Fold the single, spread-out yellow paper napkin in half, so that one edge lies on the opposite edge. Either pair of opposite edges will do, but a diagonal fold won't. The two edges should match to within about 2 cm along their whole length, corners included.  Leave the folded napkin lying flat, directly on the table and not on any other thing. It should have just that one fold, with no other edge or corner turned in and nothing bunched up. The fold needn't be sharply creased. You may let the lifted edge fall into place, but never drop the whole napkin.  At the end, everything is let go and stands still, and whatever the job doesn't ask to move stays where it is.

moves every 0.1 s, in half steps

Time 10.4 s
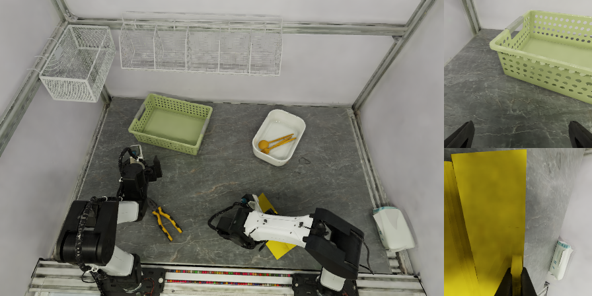C559 R552719318557567548558426534008 L428720370485538591599502515092

R545452527464498542492
R546470527460492541492
R545486531459488543492
R542492534462486548492
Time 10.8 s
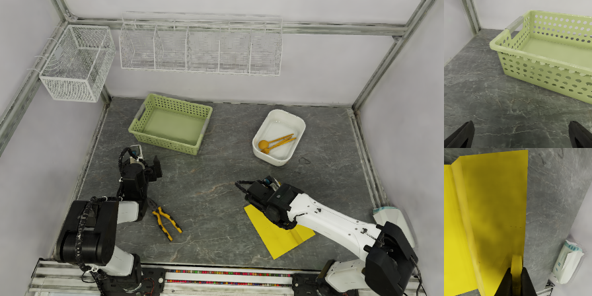C559 R565711323543583535574445540008 L428720370485538591599502515092

R539500540464484550492
R530504541467480551492
R505506536478478544492
R491500541486478544492
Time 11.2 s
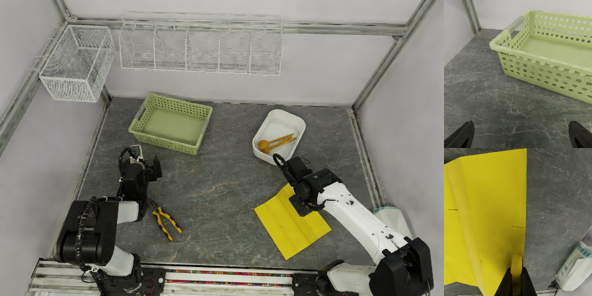C559 R575711325528594517582467547008 L428720370485538591599502515092

R488496544492480544492
R496494546495484542492
R494496544496486536492
R487500540497486534492
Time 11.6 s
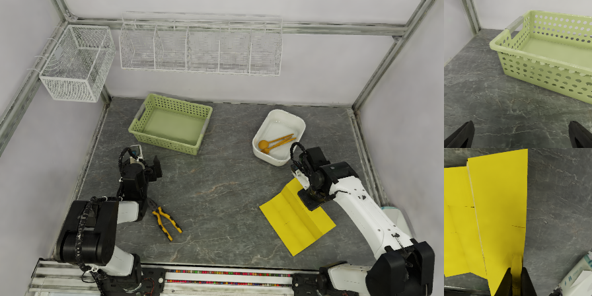C559 R579711328515598511585481550008 L428720370485538591599502515092

R486500538497486532492
R489500539500490531492
R490498537500490529492
R491498535501490527492
